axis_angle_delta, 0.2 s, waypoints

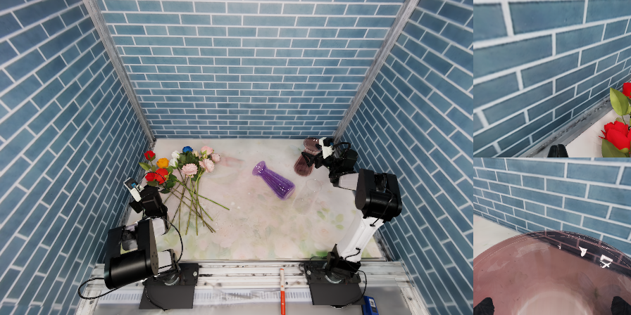R 508 -316 172, 85 51 -14, 52 -85 4, 92. L 288 493 156, 60 78 -17, 80 -61 1, 0. Camera -145 73 876, 65 -2 -76, -1 -100 1

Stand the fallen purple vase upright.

right position: -1.0 -0.5 -1.1; rotation: 0.16 0.96 -0.24 3.5; gripper: 9.2
left position: 0.0 0.0 0.0; rotation: 0.24 -0.97 -0.04 0.1
